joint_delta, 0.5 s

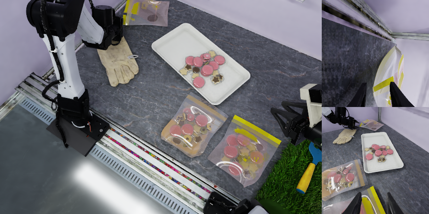R joints -15 72 57 -53 -61 -65, 280 -229 216, 42 80 -43, 88 -47 -2, 38. L joints 20 113 41 44 -2 -88, 441 465 33, 82 32 -47, 45 14 88, 35. Camera -89 -78 712, 37 22 -90, 53 -85 1

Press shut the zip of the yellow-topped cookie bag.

R500500500500500500501 L456333585170388512479
